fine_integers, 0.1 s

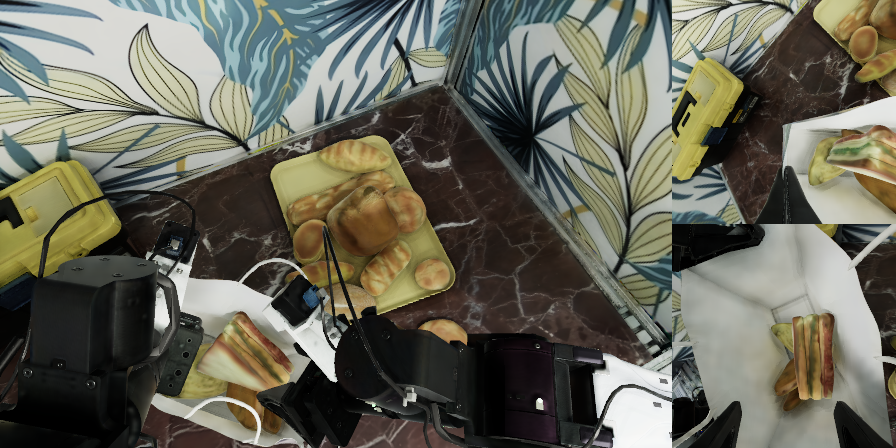R 244 23 292, 47 64 -60, 52 -75 -39, 66. L 357 125 329, 63 -7 -77, -57 -71 -41, 2. Camera 159 1 774, 41 -19 -89, -43 -90 -1
24448,2323,29246,-23276,-4956,-8870,6556,35673,12453,32947,-25641,10834,-9614,207

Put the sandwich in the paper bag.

24322,2017,29294,-23336,-4970,-8824,6550,35672,12451,32947,-25650,10846,-9634,0
